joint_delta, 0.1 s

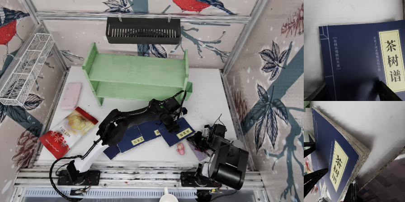R joints -22 74 17 -18 -45 21, 212 -266 15, 42 58 -70, -43 -55 -72, 0. L joints -56 140 116 -41 14 5, 289 -184 21, 2 -45 -89, -90 -40 18, 74. Camera -163 -42 978, 55 -1 -84, 1 -100 2

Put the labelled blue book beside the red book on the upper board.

R500503499502514503500 L498485502509515502501
